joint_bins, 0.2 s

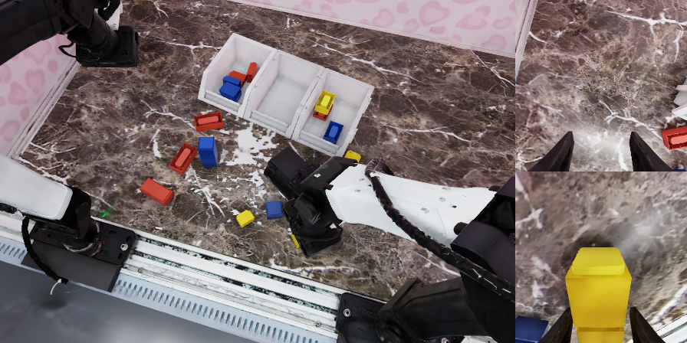R joints 57 87 42 -44 1 107, 121 -117 20, 0 0 -100, -76 -64 0, 53. L joints 2 83 65 -49 -6 -13, 336 334 151, 38 12 -92, 29 -96 0, 51. Camera -93 -75 714, 42 11 -90, 27 -96 1

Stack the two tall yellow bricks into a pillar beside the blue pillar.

122 125 125 130 123 122 151 128 128 128 128 128 128 144
